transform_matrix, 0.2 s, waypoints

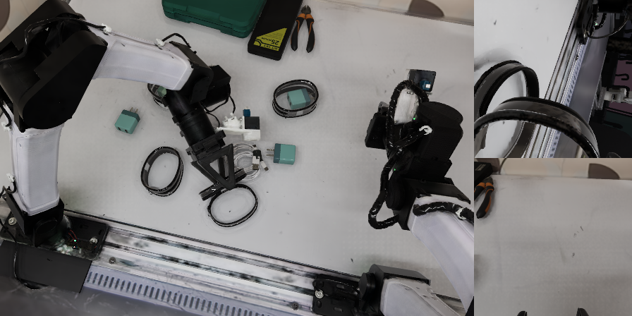R 340 -280 126, 91 6 -42, 7 -100 0, 28. L 154 0 62, -65 -61 -45, -31 -32 89, 78. Camera -85 -81 698, 42 10 -90, 22 -98 0
right matrix: 0.419 0.065 0.906 0.340 0.030 -0.998 0.058 -0.280 0.908 0.003 -0.420 0.126; gripper: 0.028
left matrix: 0.689 -0.313 -0.654 0.154 -0.725 -0.318 -0.611 0.000 -0.017 0.895 -0.446 0.062; gripper: 0.078

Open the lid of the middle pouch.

right matrix: 0.421 0.062 0.905 0.340 0.024 -0.998 0.057 -0.280 0.907 -0.002 -0.422 0.126; gripper: 0.029
left matrix: 0.686 -0.313 -0.657 0.158 -0.728 -0.307 -0.613 0.004 -0.009 0.899 -0.438 0.060; gripper: 0.093
